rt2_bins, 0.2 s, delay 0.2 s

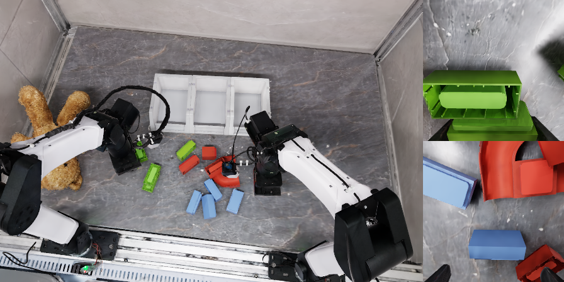R 226 -170 66, -1 0 -100, 99 11 -1, 87. L 249 227 25, 1 -1 -100, -87 -50 -1, 69. Camera -28 -41 878, 39 3 -92, 11 -99 2

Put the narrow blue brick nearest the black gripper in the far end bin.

0 128 127 128 127 128 127 18 127 127 144 129 131 127 120
